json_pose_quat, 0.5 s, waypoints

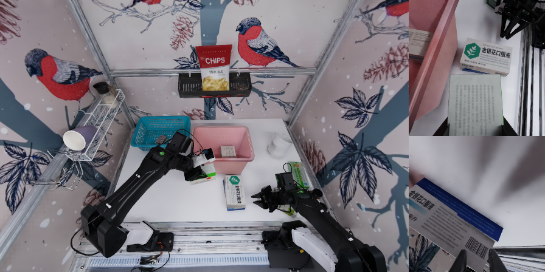R 164 -185 69, 23 61 -76, -83 -29 -48, 21. L 224 64 245, 11 -65 -75, -98 -20 3, 39. Camera -122 61 886, 65 0 -76, -1 -100 0
{"right": {"position": [0.164, -0.185, 0.069], "rotation": [0.341, -0.801, 0.487, 0.066], "gripper": 0.021}, "left": {"position": [0.224, 0.064, 0.245], "rotation": [0.236, 0.729, -0.586, 0.265], "gripper": 0.039}}

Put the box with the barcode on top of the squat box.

{"right": {"position": [0.160, -0.182, 0.069], "rotation": [0.343, -0.795, 0.493, 0.086], "gripper": 0.004}, "left": {"position": [0.261, 0.041, 0.302], "rotation": [0.205, 0.786, -0.507, 0.289], "gripper": 0.034}}
